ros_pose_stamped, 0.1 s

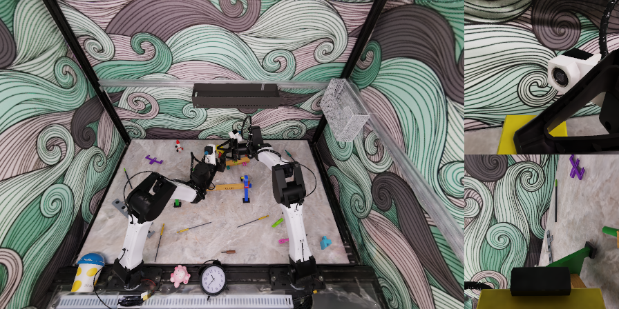R 509 -7 169, 2 98 -20, 17 -20 -97, 64. L 502 -1 172, 94 -35 6, -35 -93 13, 53. Camera -134 -53 896, 65 -1 -76, 0 -100 1
right_pose: {position: {x: 0.5087, y: -0.0075, z: 0.1691}, orientation: {x: -0.771, y: -0.059, z: -0.064, w: 0.631}}
right_gripper: {position: 0.0638}
left_pose: {position: {x: 0.5021, y: -0.0014, z: 0.1725}, orientation: {x: 0.681, y: -0.078, z: 0.706, w: 0.175}}
left_gripper: {position: 0.0532}

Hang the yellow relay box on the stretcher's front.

right_pose: {position: {x: 0.5097, y: -0.0079, z: 0.1705}, orientation: {x: -0.771, y: -0.059, z: -0.066, w: 0.631}}
right_gripper: {position: 0.0232}
left_pose: {position: {x: 0.5059, y: -0.0014, z: 0.1702}, orientation: {x: 0.680, y: -0.081, z: 0.707, w: 0.177}}
left_gripper: {position: 0.0537}
